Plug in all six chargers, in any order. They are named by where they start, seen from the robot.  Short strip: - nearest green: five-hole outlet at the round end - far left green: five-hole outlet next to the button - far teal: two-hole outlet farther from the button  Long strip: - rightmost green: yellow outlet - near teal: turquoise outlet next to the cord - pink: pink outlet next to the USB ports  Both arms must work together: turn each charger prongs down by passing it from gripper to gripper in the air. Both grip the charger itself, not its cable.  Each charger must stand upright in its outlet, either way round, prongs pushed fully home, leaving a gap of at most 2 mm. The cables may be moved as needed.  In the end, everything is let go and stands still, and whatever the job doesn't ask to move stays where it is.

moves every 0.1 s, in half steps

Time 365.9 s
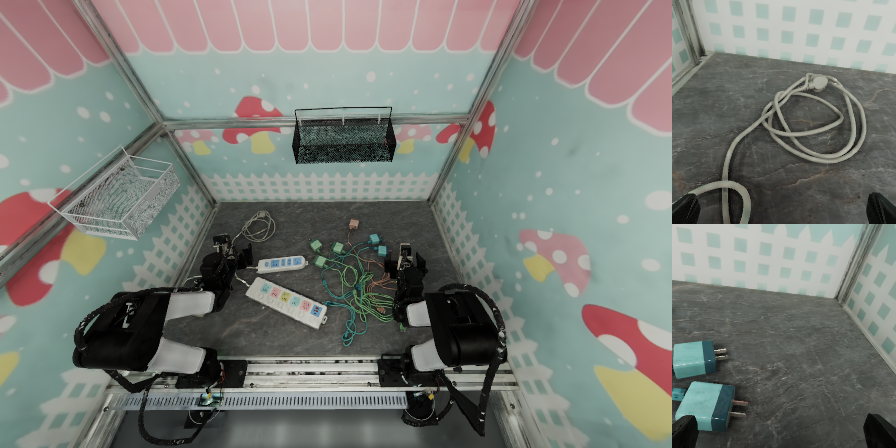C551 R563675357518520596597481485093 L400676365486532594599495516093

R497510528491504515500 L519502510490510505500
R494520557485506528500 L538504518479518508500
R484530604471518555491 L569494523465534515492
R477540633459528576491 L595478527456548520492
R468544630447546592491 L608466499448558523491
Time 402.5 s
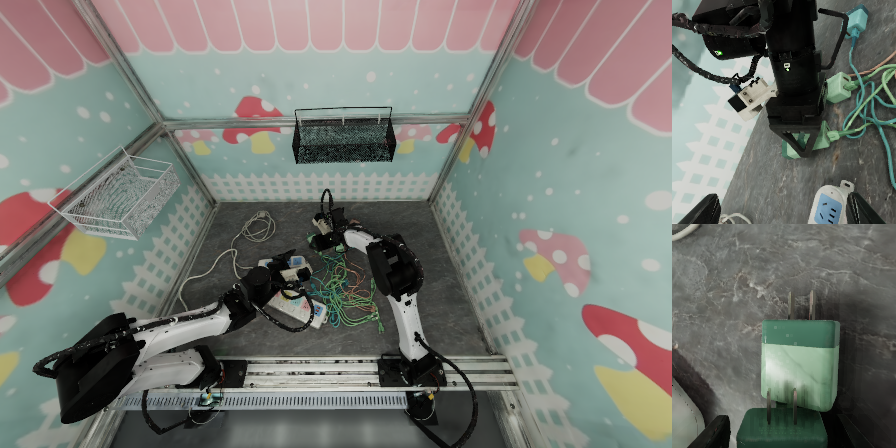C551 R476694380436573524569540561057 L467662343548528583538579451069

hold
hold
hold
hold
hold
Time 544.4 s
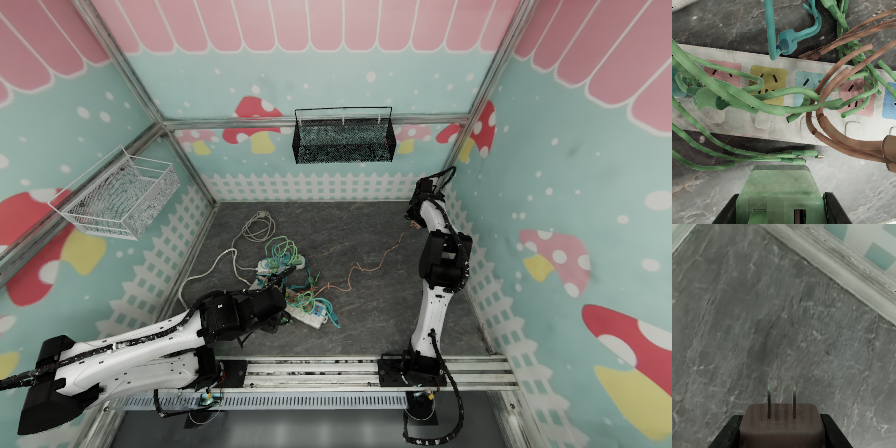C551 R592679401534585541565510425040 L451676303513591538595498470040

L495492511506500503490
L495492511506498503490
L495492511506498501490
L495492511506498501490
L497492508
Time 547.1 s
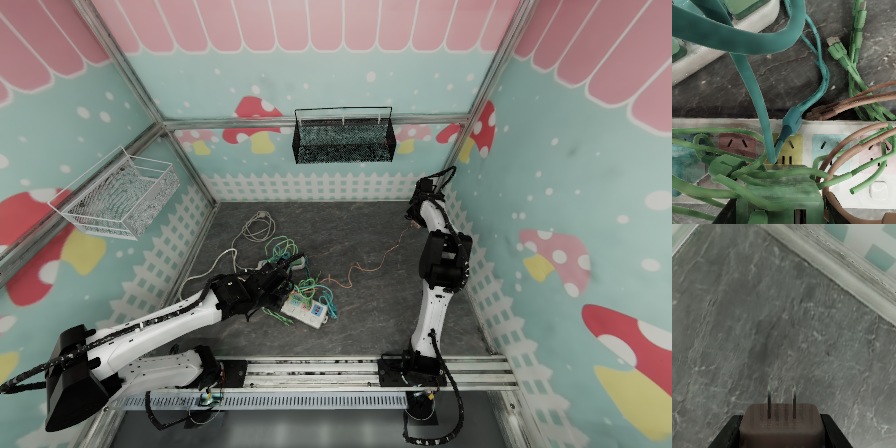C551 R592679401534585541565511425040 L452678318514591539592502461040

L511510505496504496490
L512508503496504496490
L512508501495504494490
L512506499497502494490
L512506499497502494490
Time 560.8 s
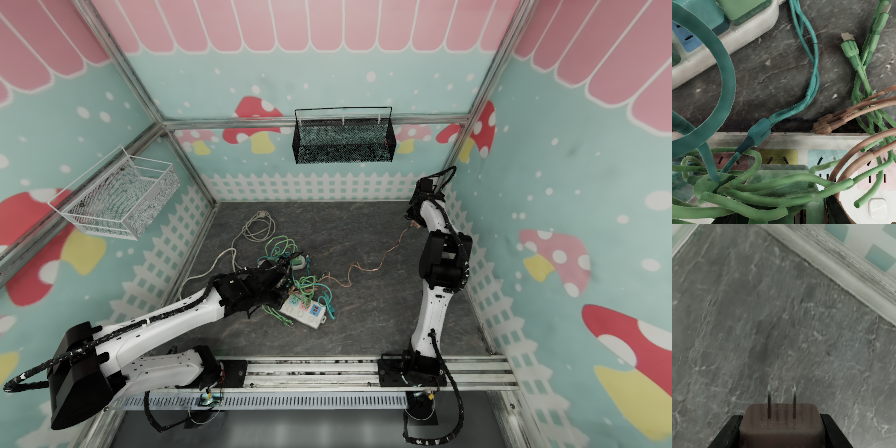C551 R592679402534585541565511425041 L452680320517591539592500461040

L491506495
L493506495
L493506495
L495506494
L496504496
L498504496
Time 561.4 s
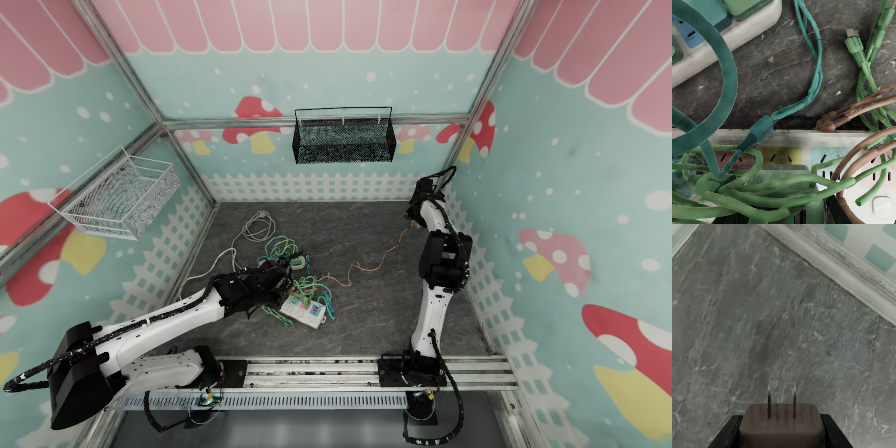C551 R592679402534585541565511425041 L451680320516591538592501461040

L498504498
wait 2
L500506498
L500508498496500502490
L498510498
L500510498
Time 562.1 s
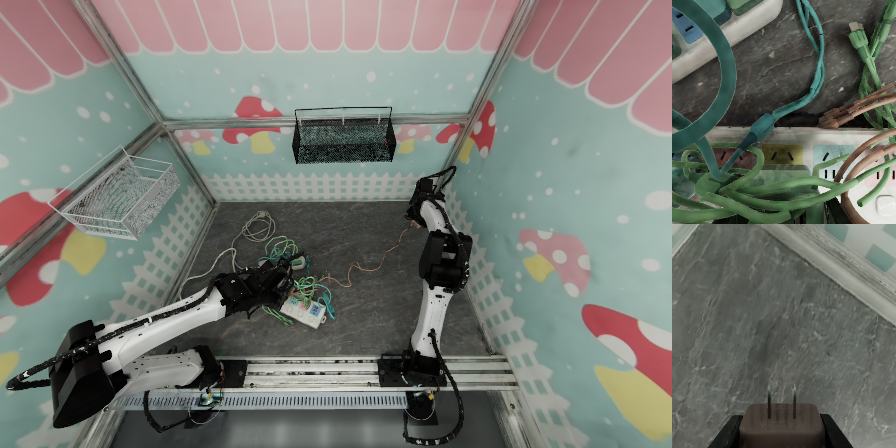C551 R592679402534585541565511425041 L451681319515592537592502460040

L500508500
L500508500
L500508500496500500490
L500510500
L500510498
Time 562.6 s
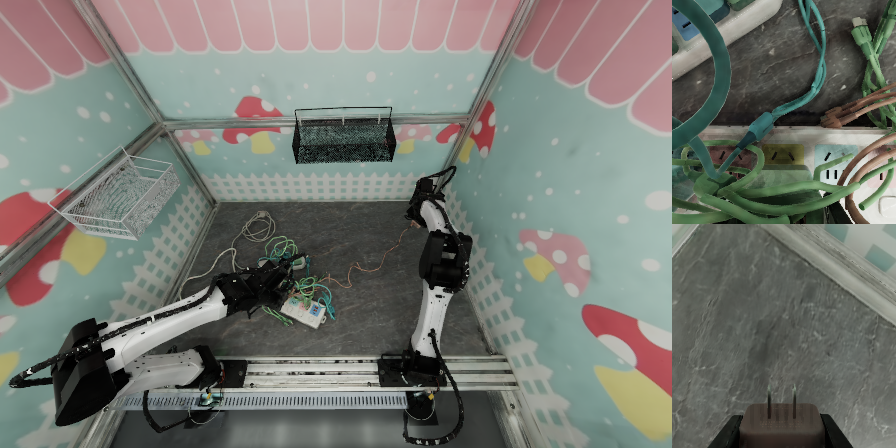C551 R592678402534585541565511425041 L451682319514592537592502460040

L502508498498500500490
L502506498
L502506498
L500506500
L500506500
L500506500
L500506498
L500504498
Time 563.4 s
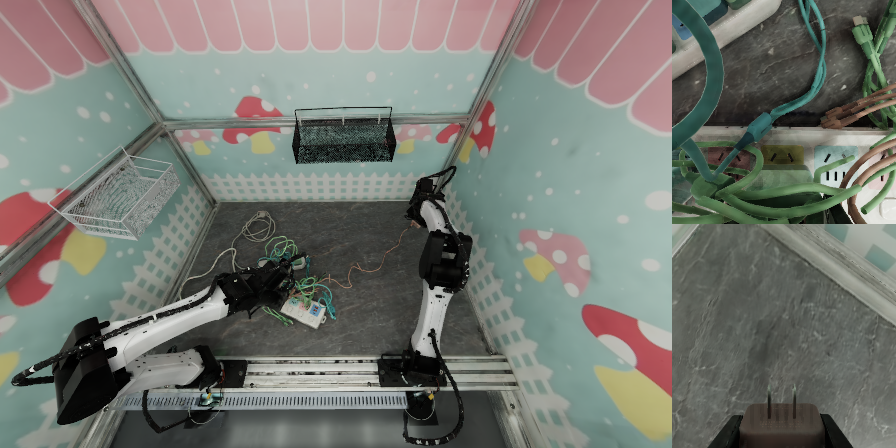C551 R592678402534585541565511425041 L451682319514592536592502460040

L500504498
L498504498
hold
hold
hold
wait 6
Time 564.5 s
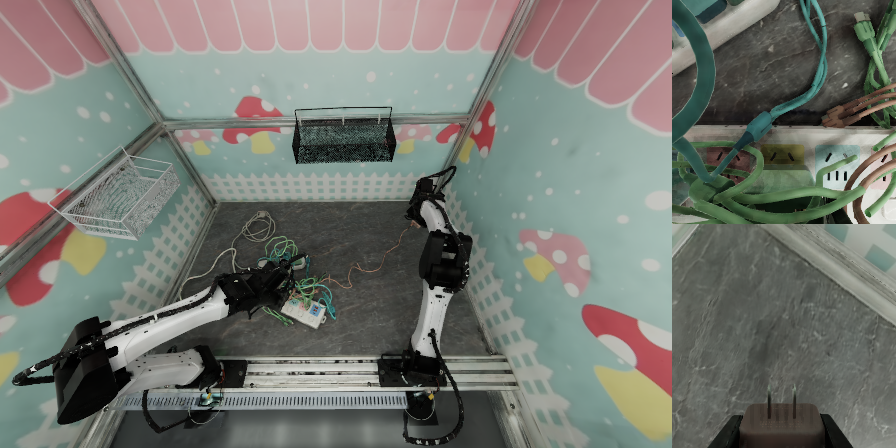C551 R592678402534585541565511425041 L451683319513592536592502460040

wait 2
L500506498500500498490
L497514494502500496490
L493518493
L491520489498502500490
L488526485492502505490
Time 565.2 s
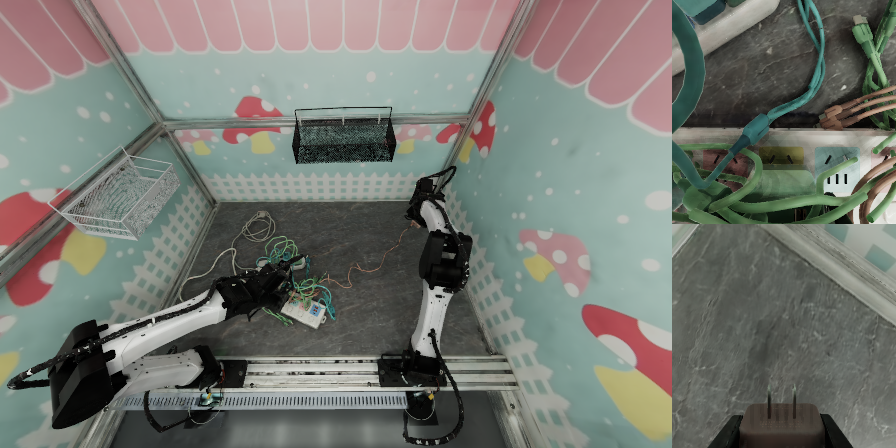C551 R592678402534585541565511425041 L451684319516591538592501460040

L486534481491502507490
L482540478487502509490
L477544474485502512490
L475550468483502514490
L470558465479502516490
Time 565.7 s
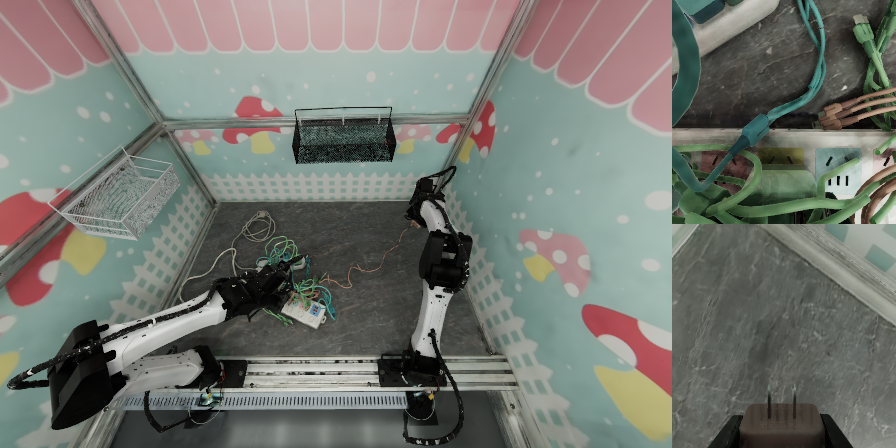C551 R592678402534585541565511425041 L451685319516591539592501460040

L466560461478502518490
L466558459478502518490
L461564456476502520490
L457568452474502521490
L457568452474502523490
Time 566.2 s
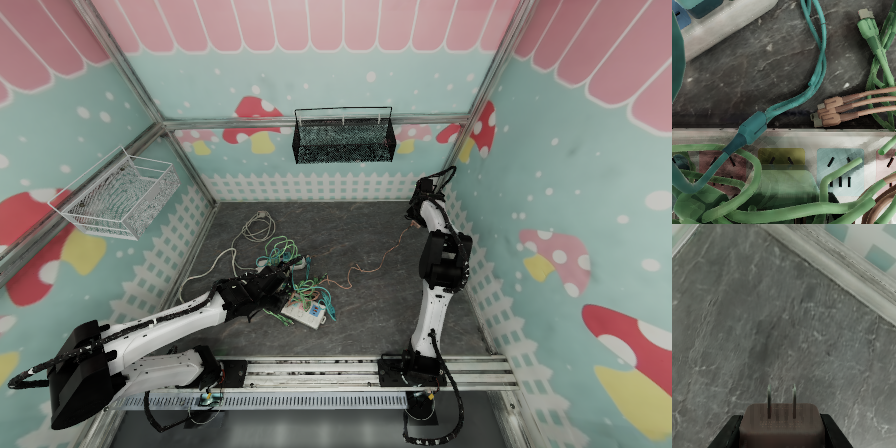C551 R592678402534585541565511425041 L451686319517591539592500460040

L459566452474502523490
L473544469481502516490
L488522485489502507490
L495508492494502505490
L502500502496500500490
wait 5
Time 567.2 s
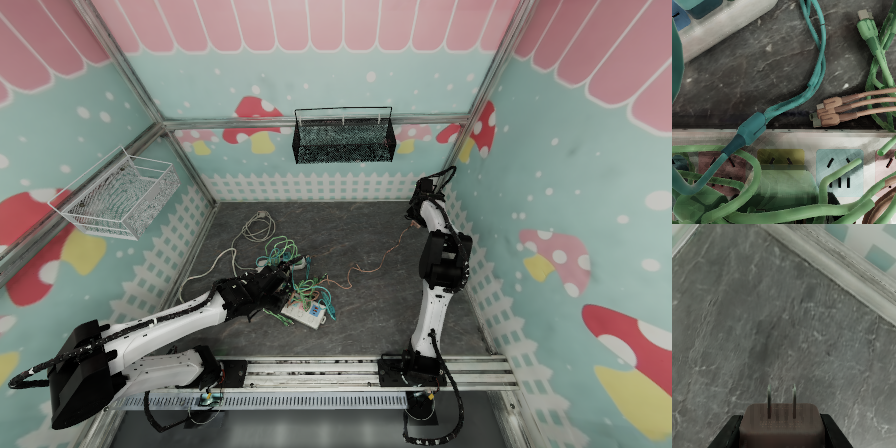C551 R592678402534585541565511425041 L451686319517591538592500460040

hold
hold
hold
hold
hold
L500500500500502502517
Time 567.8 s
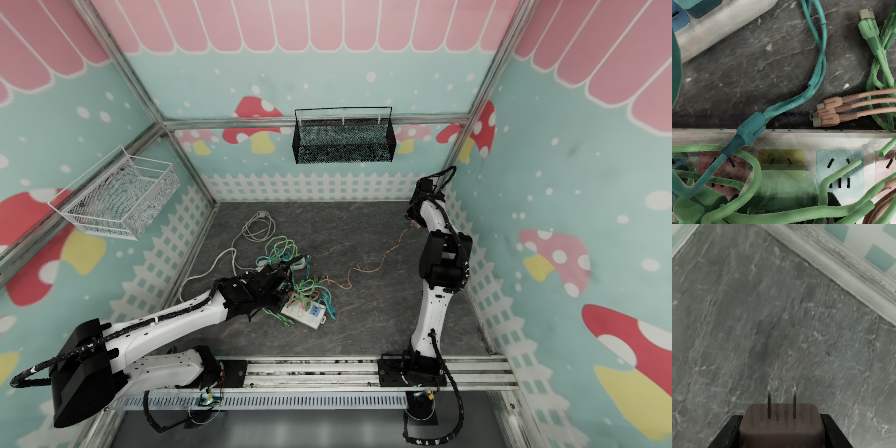C551 R592678402534585541565511425041 L451686319516591537592500460040

L500500500500502502517
L500500500500502502515
hold
L495476488
L492450479
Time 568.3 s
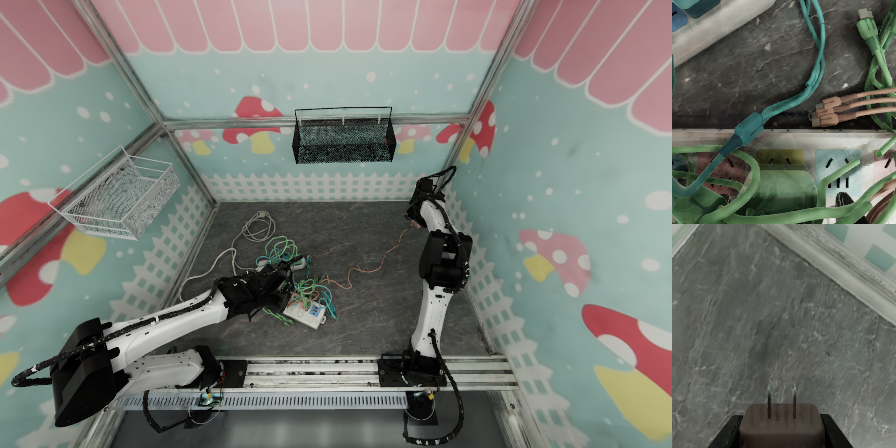C551 R592678402534585541565511425041 L451685319516592537592500460056

R470496501503498510490 L482400464
R442492504508498519490 L473358452
R408488503511496529490 L474328456
R381482500512494537490 L475318466
R369476497512494543490 L482322480501500506500
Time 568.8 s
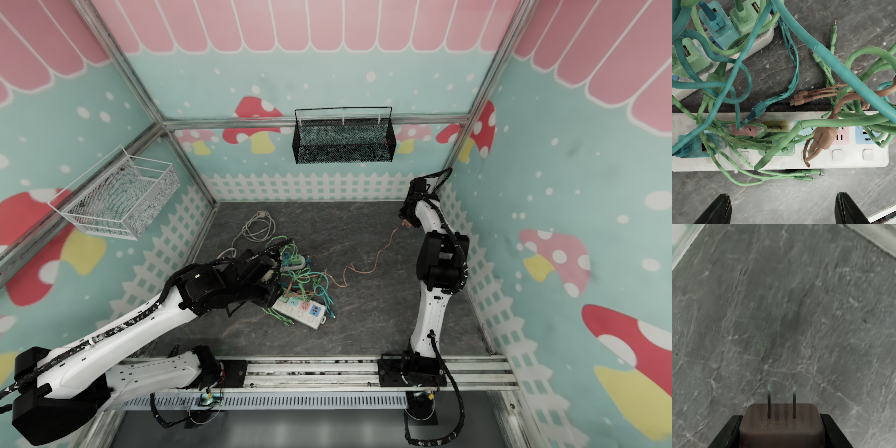C551 R580678402522587545564522427041 L451654315521590539591497459056

R369474495513496547490 L486332485501504510500
R372478488511498551490 L521358508510524515500
R374484484509500555490 L553376527522544518500
R373486480510502559490 L591412549532564519500
R371486478510502565490 L617434565542576518500
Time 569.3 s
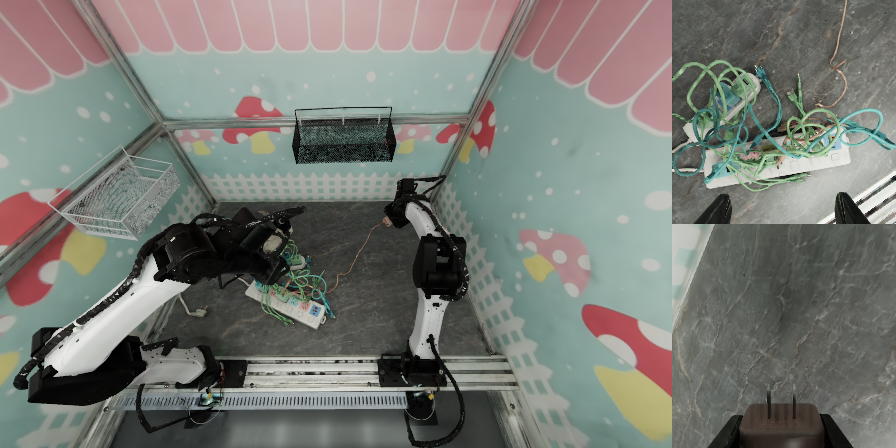C551 R557675399496587550554544428041 L462627321525587542580506440056

R372486468509506575490 L631468584545582512500
R372484464508508584490 L646484598548588499500
R379482454503508590490 L644504617551592487500
R382476449501508592490 L640510633554594475500
R392474446499506591490 L615526647561598466505
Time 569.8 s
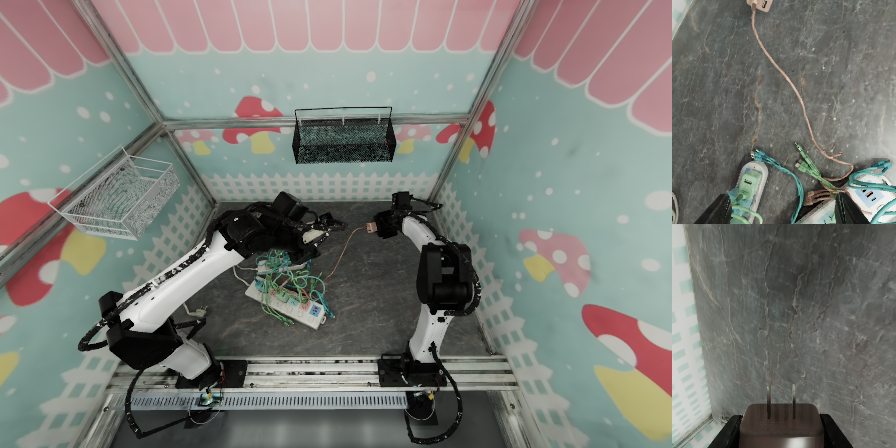C551 R537676388461577551522562425041 L484635341543581540540522411057

R398472444498502587490 L599540651569602461505
R415468450499498574490 L582552645582604458506
R427468455498496564490 L576550637594604455500
R447468475502494544490 L599542605586582457505
R463472488505492528490 L620534579573562463500
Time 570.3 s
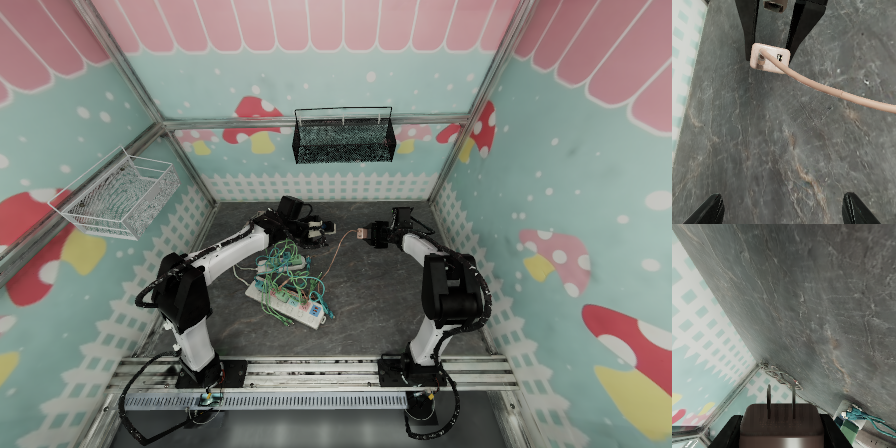C551 R526674379439560551495562422040 L492662368572562531500545411065

R474478497506492518490 L621508544555540468505
R479484494505492512490 L609490522540526474500
R483490492503492508490 L576456513532516477500
R485494489503494506490 L552434513528510479500
R487496491501494506490 L533430513524506482500
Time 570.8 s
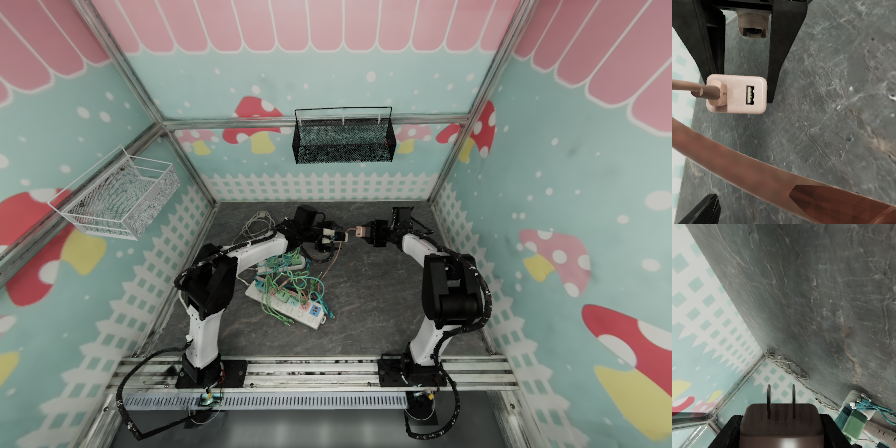C551 R524672380435556552493563423040 L504670372579554529492556418069

R489496493500496504490 L527438509519506484500
R494498497 L525444506517506486500
L525446506515506486500
L522452504513506489500
L518464500509504491500
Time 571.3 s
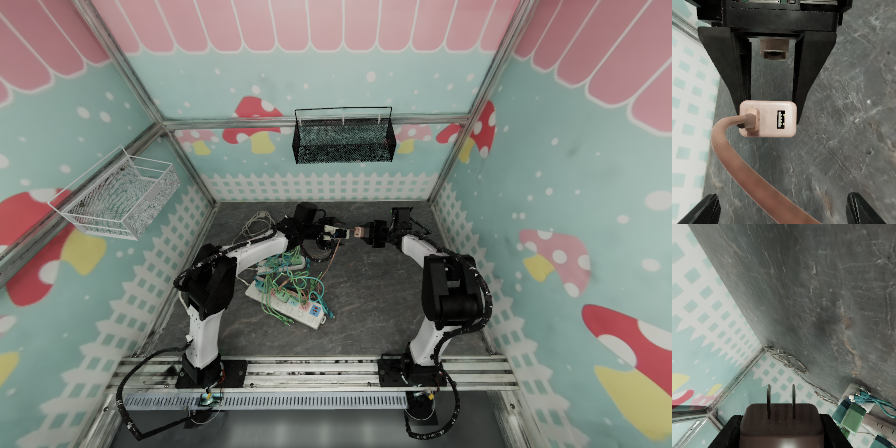C551 R523671379433554551494564423040 L507665373582548531494562421069

L510480497505502493500
L502490498
L498496498
L496500498
L496502496
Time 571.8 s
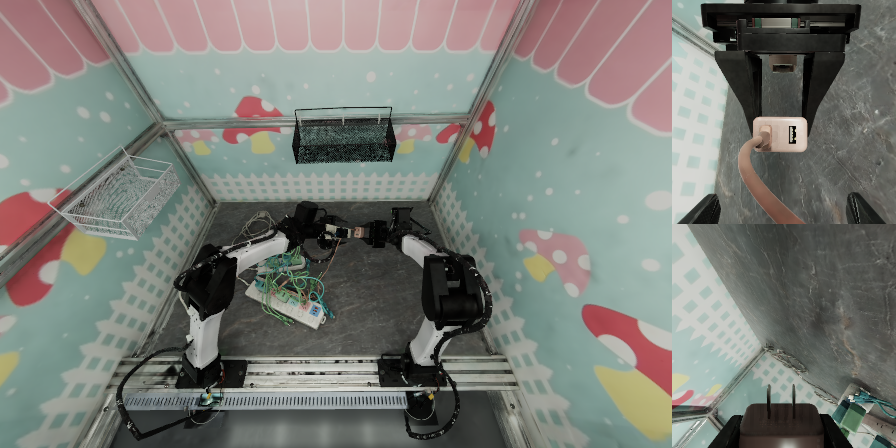C551 R523672379433555550494563423041 L508663373584545531494564423069

L496502496
L496502496
L496502496
L496500498
L496496500
L498494500
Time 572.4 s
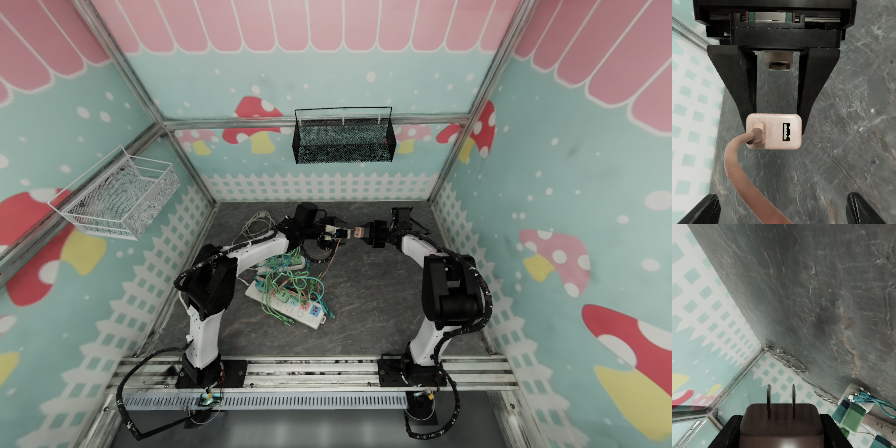C551 R523672379433555551494563423041 L508664373583546531494563422069

L498494500
L498494500
hold
hold
hold
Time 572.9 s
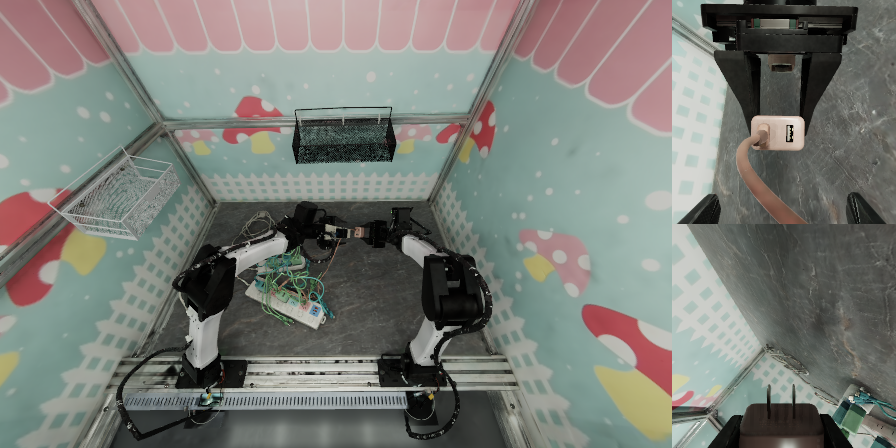C551 R523672379433555551494564423041 L508663373583545531494563423069

hold
L513512511
L526522520
L543530526
L553540531
L545550524
L540548518497500506500
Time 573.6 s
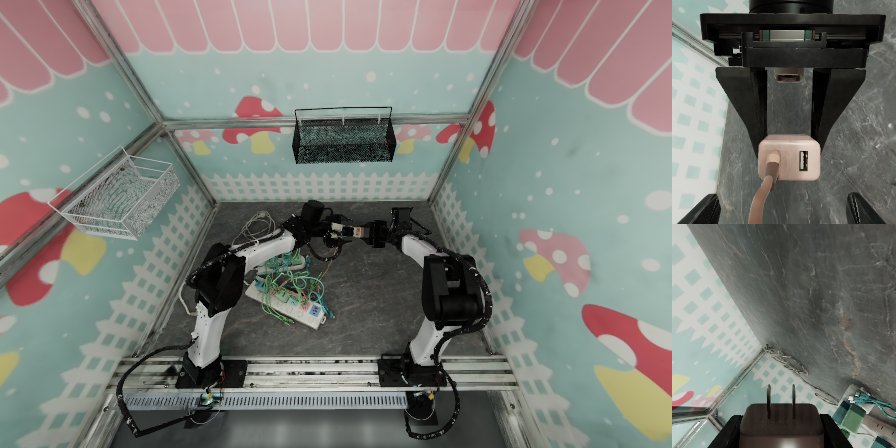C551 R523672379433555551494564423041 L514664375584544531494564423069

L536538515
L536532515
L533536509
L527544507495498507500
L523546506495496507500
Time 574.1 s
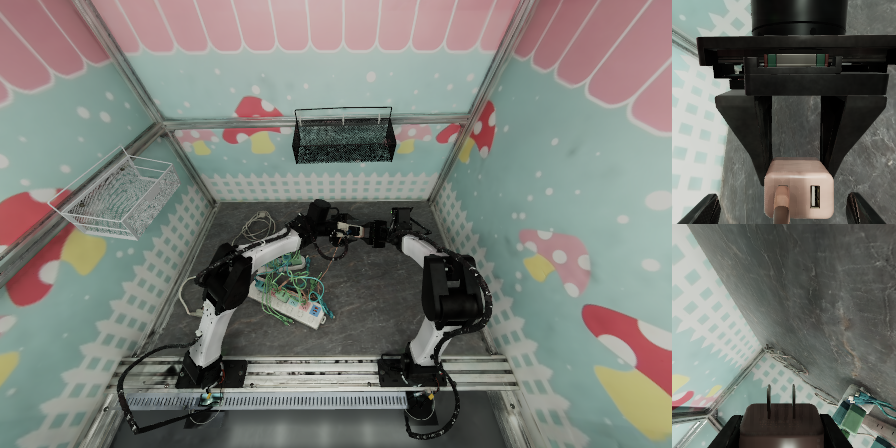C551 R523672379433555551494564423041 L519663376585543531494565425069

L523544506495496507500
L525540506495496507500
L525538506494498505500
L519538506494498505500
L518538504496500504500
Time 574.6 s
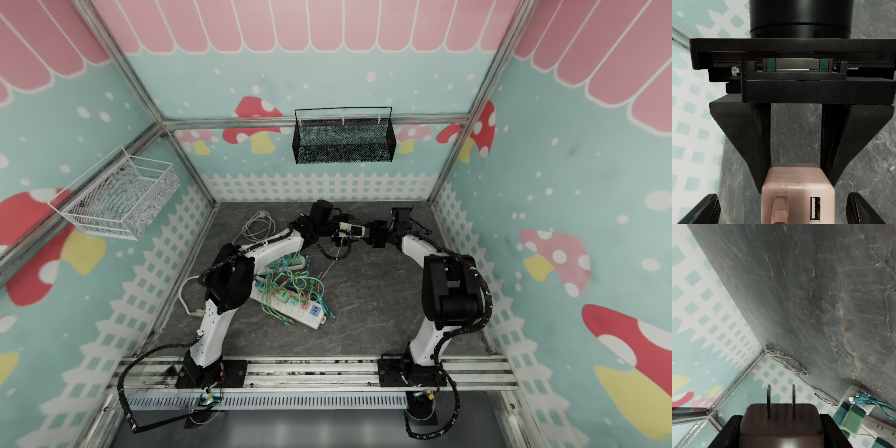C551 R523672379434555551493564423041 L521664376584544532495565424069

L518538502496500504500
L518536502496500504500
L516536502496500504500
L516538502496500504500
L514534501496500504500
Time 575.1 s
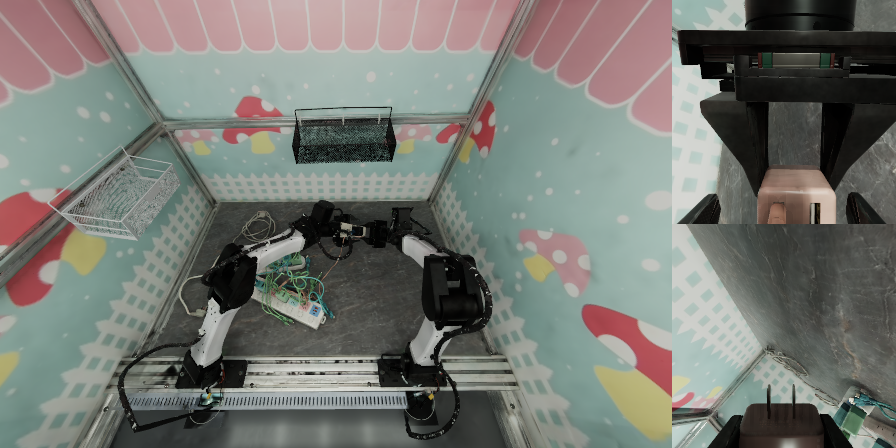C551 R523672379434555551493563423041 L522666377584544532495564424069

L510526497
L504514498
R496496500 L502510498
R496496502 L502508498
R496496502 L502508498
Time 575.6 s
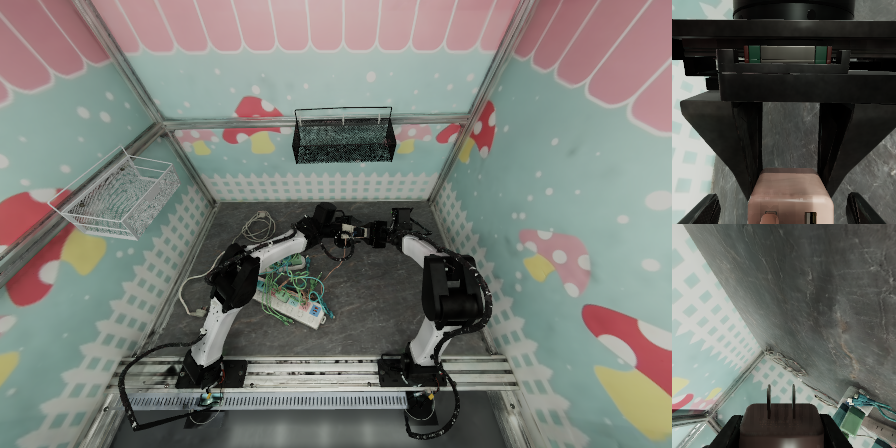C551 R523672379434556551493563423041 L523668377584545532495564423069

R496496502 L500506498
R498496502 L500506498
R498494502 L500506498
R498496502 L500506498
R498496502 L500506498
R498496502 L500504498
R498496502 L500504498
R498496502 L500504498
R498496502 L500504498
R498496502 L500504498
R498496502 L500504498
R498496502
R498496502
R498496502 L500508498500500502483
R498496502 L500512496500500502483
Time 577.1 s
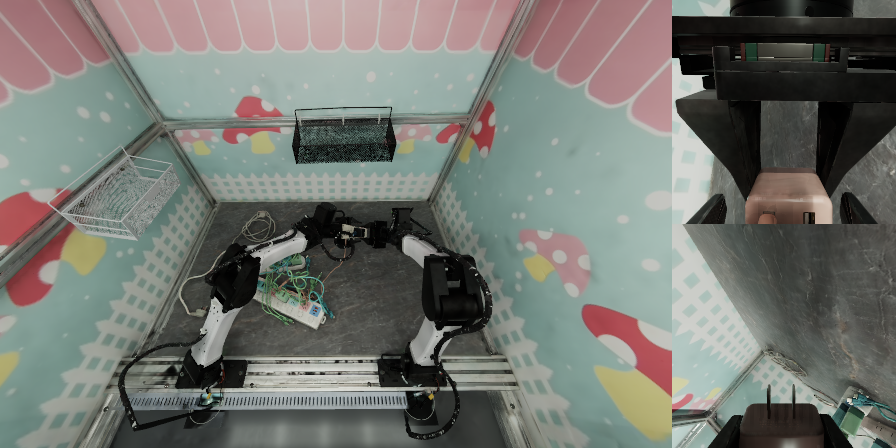C551 R524672379434556551494563423041 L523668377583545532495564423058

R496496502 L499512494500500502460
R496496502 L499512494500500502460
R496498498 L500508498502500500461
R496500498 L498510498500500500461
R496500498 L498510498500500500461
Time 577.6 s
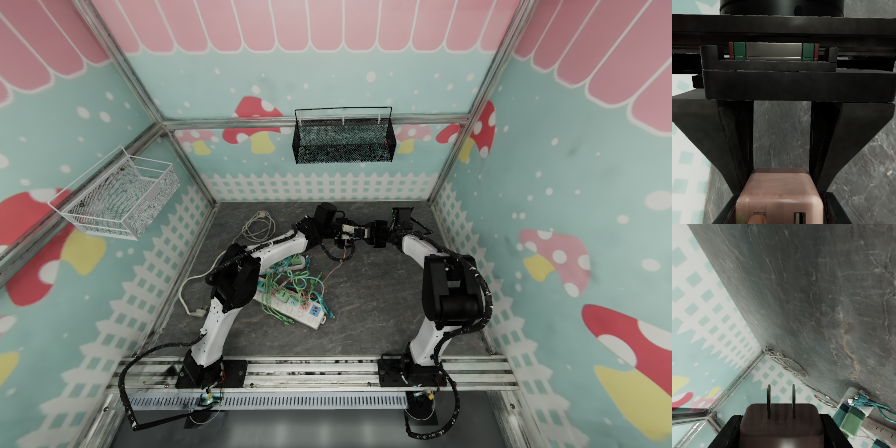C551 R524672379434555551494564423041 L523668377583546531494563423040

R496500498 L498508498
R496500498 L498510498
L498508498
L498508498
L498510498
L498508498
L498508498
L498508498
L498508498
L498510498
R498500500500500500518 L498508498
R498500500500500500518 L498508498
R498500498500500500516 L498510498
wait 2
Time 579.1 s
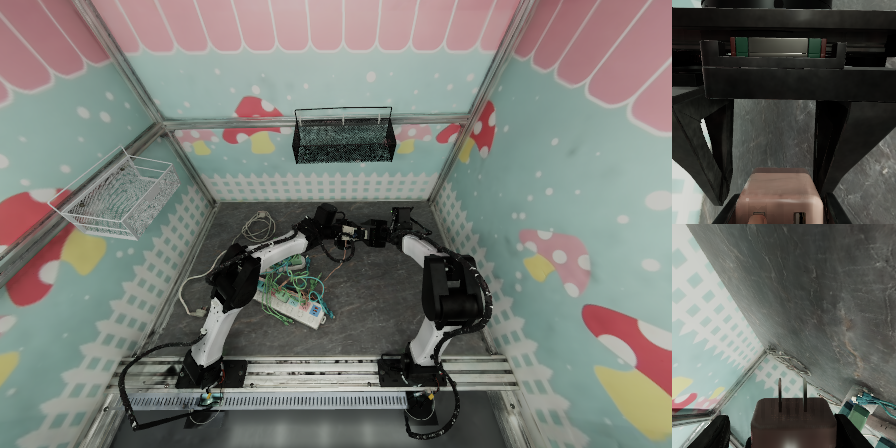C551 R523671379434555551492563423057 L523669376583547531493563423040

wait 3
R517490488
R536478478
R568456457503496492500
R597436440507496485500 L498496504
R619444446517490448500 L497472488492488499490
R639470460525486409500 L497450472482478502490
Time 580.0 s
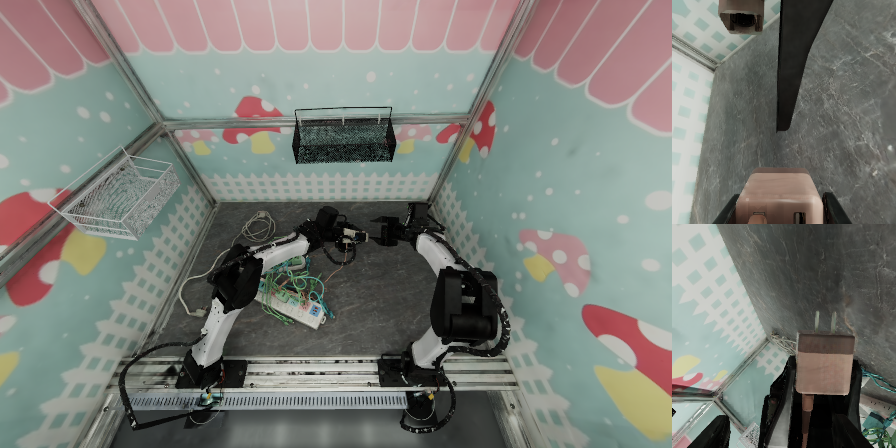C551 R533658374434554552498568427057 L524673374582549530493560421040

R619518468517486404500 L492406442470464503490
R601556466501488411500 L486354417464452500490
R591572465492492420500 L468316401463444496490
R588562471493494426500 L452306400465438493490
R588552477495494428500 L432338398463434496490
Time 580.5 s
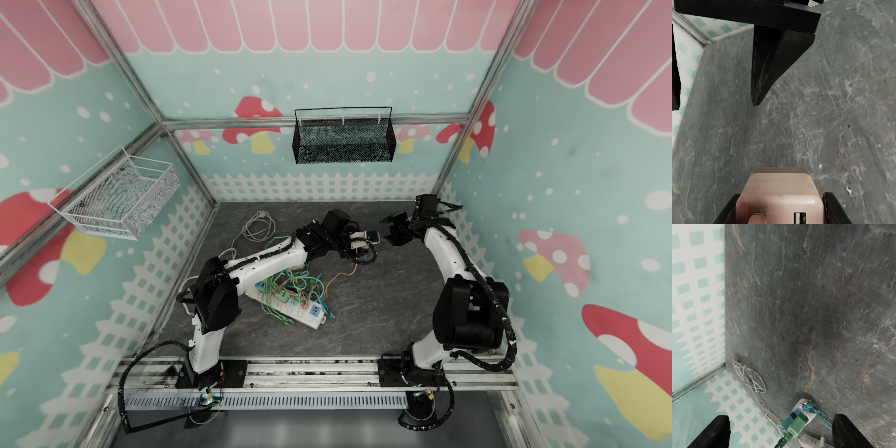C551 R543657371452570553531570436057 L525655354572560536511542410040

R586546479495494430500 L419378395460434500490
R584542480493492430500 L409412390462436504490
R582538478491490431500 L404422385464438504490
R584536476489488431500 L396426382470440501490
R586538474487488431500 L392424382474442499490
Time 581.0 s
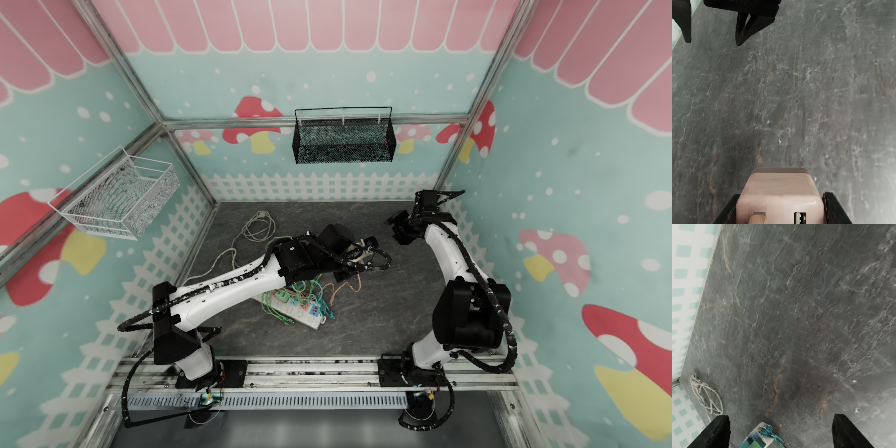C551 R549657371468578553554561442057 L514642328557571541536523410040

R586542472483488431500 L384430385478444496490
R585542470483488431500 L381438389482444496490
R585540470481486433500 L371452394483446496490
R585538468480486436500 L365460399487446495490
R585534468478488438500 L355480414487444495490
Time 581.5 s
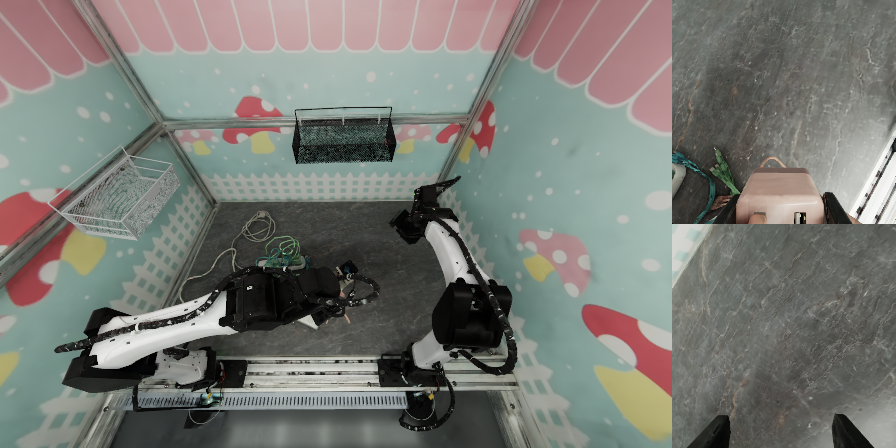C551 R555656370484584551573546448057 L497636301546577544556513418040

R583534466476488438500 L348494426489440495490
R583536466474486438500 L357538458484438500490
R583536464474486436500 L372572482482438502490
R579534464474490442500 L396606506478440504490
R575532465475492448500 L419618516476444504490
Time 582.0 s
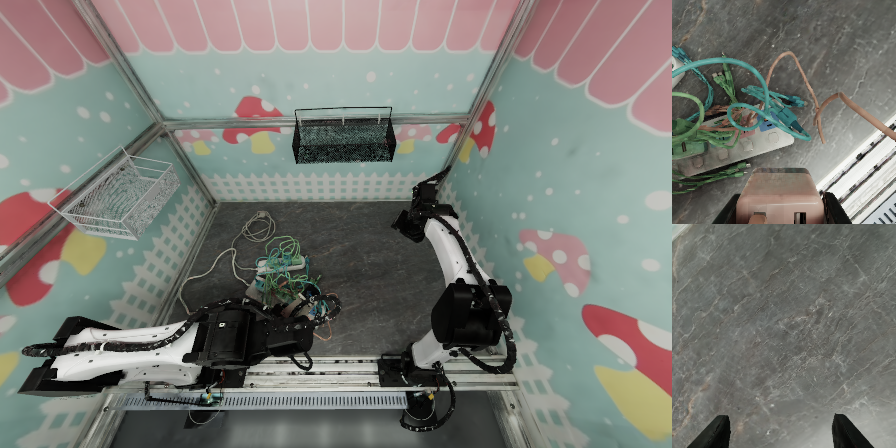C551 R559655369497587548585527455057 L476652290527585545577509436040

R573530467475494452500 L442616524478448498490
R571528467475494454500 L462612526477450490490
R569528467474494456500 L478588522483460486490
R569528467474494456500 L490568519486466485490
R565530469476498462500 L501530514493478487490
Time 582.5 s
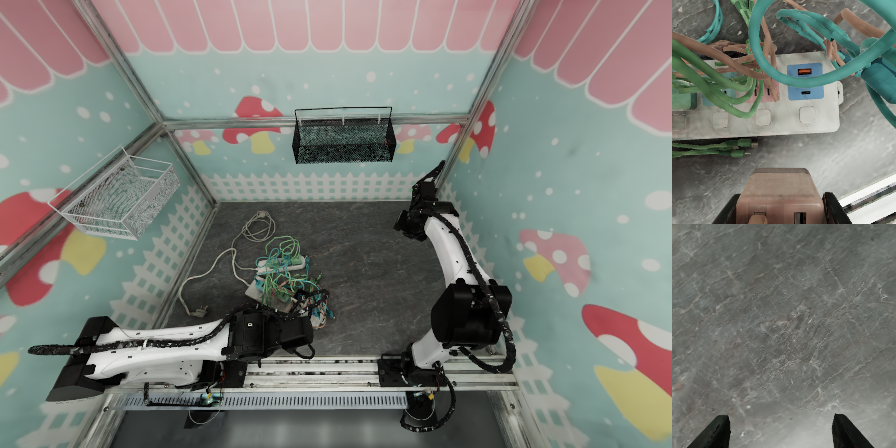C551 R563654368505588546590516460057 L468676293515591540589505455040

R559532470477500466500 L503506512497484488490
R555534470477502470500 L501490510499490490490
R553532471479504472500 L495488511499490494490
R554532473479504474500 L489490509500492498490
R554532473479504474500 L487490509500492498490
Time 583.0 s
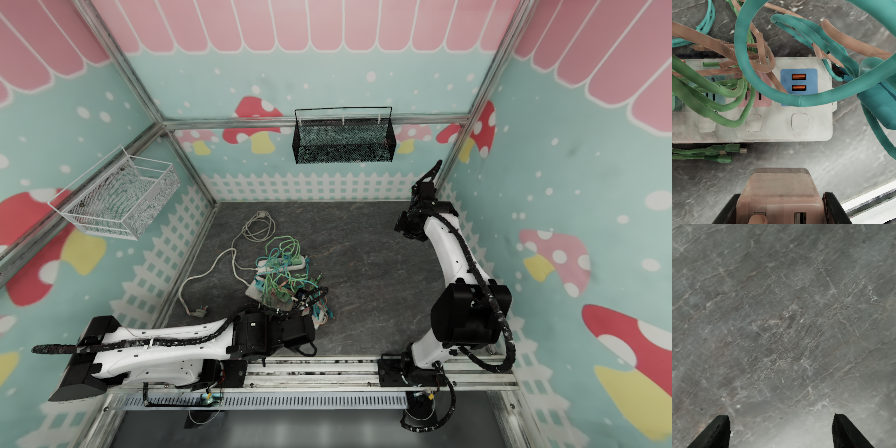C551 R564655367508589544591511461057 L469677293517590539591501459040

R550530475482504476500 L489490509500494500490
R540520480486504481500 L488490505
R533512485492506485500 L492492501
R523508490495504490500 L494492501
R513506493497504494500 L498494500
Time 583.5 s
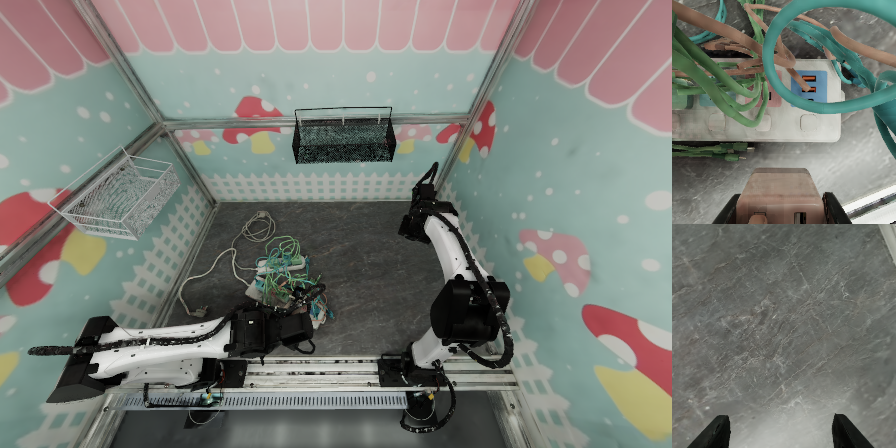C551 R569657364516591539592501460057 L468676294516591539592501461040

R506506495 L500496502
R502506496 L502496502
L504496502
L504496502
R498498502 L504496502
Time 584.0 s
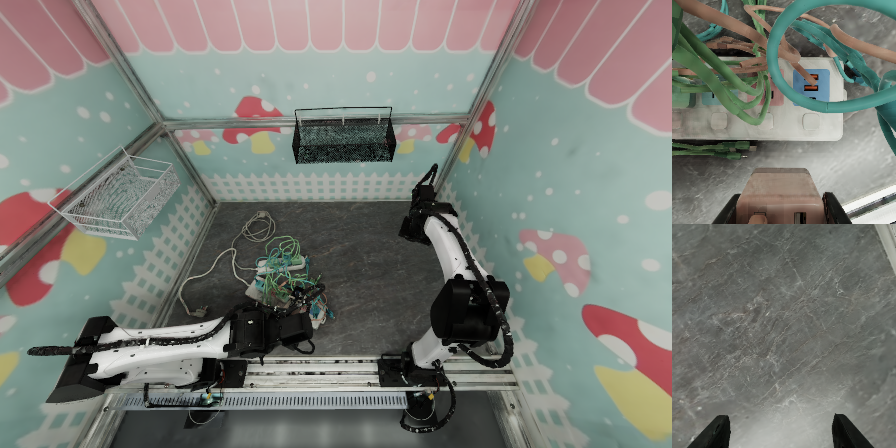C551 R569658364518591537591499459057 L467676294515591539592501461040

R498496502 L504496502
R498496502 L504496502
R498496502 L502498502
R498496502
R498496502
R498498502
R498496502
R498498502
R498498502
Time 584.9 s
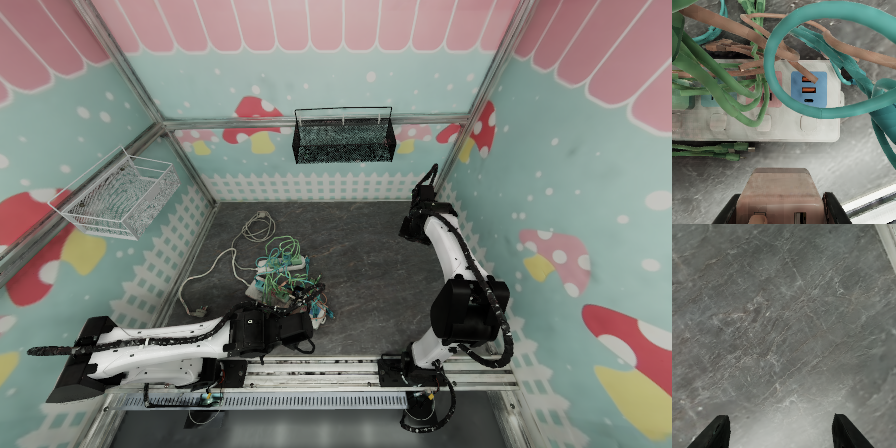C551 R569658364518591537591499459057 L468676294516591539592501461040

R498498502
R498498502
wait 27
L502508516
L505514534
L509518549
L513524553498504500490
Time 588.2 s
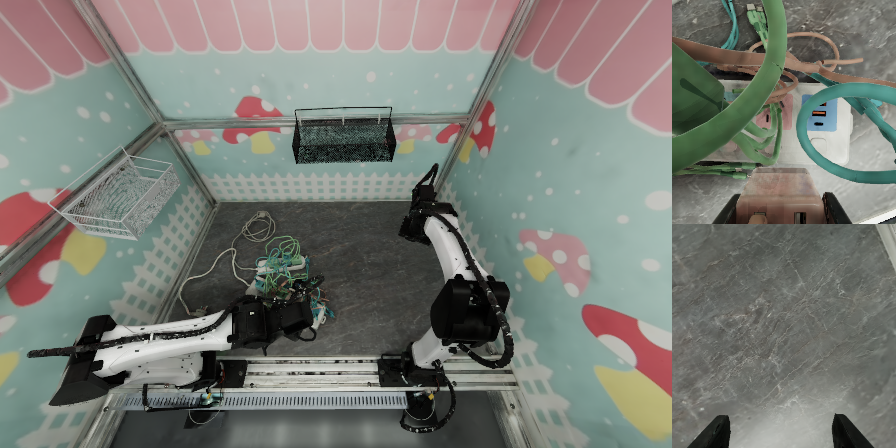C551 R569658364517591538591500459057 L468676301515590541593501463040

L517522549496506500490
L520518544496508498490
L521516532494508499490
L524510524494508497490
L526506516495508494490
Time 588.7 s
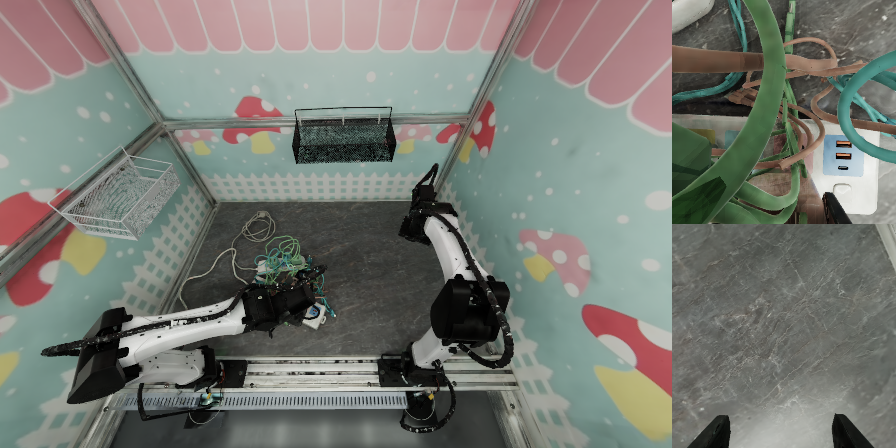C551 R569658364517591538591500459057 L468680310513590541593503463040

L525500512495506492490
L523498508495506492490
L522498504495504494490
L522498502495504494490
L522498500495504494490
